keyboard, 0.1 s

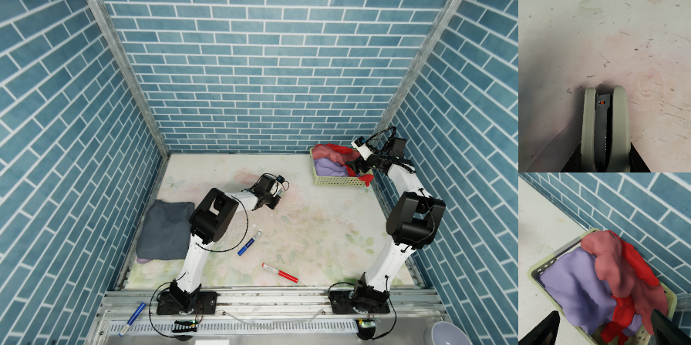R 437 685 664, -39 55 74, 74 -29 60, 82. L 95 876 569, 47 73 49, 73 0 -69, 37. Camera 895, 1 77 64, 100 -2 0

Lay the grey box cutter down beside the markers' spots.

R> a20 f2 s13 i2 q4 l1 L> a3 r13 s7 k2 e2 x37
